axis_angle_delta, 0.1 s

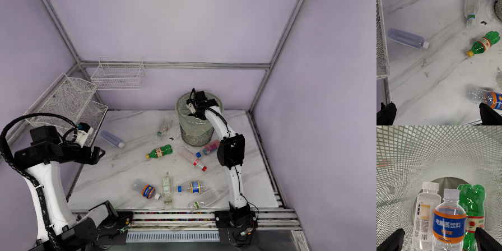R 511 -105 155, 37 26 -89, 55 -84 -2, 82. L 215 344 294, 57 -14 -81, -24 -97 0, 93. Camera -122 -56 880, 63 -2 -77, -1 -100 2

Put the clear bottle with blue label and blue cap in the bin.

right position: -0.7 -0.6 8.0; rotation: 0.49 -0.80 -0.35 8.4; gripper: 8.2
left position: 0.0 0.0 0.0; gripper: 9.3
